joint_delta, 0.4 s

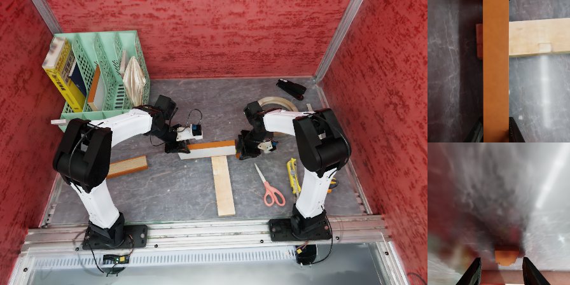R joints 20 107 62 -37 -20 108, 305 -140 18, 0 34 -94, -100 -5 -2, 40. L joints -25 104 67 -38 29 60, 302 72 73, -1 -53 -85, -100 0 1, 22. Camera -164 -1 848, 53 -3 -85, -4 -100 1

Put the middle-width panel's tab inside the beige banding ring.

R500499486509500500499 L500500500500500500478
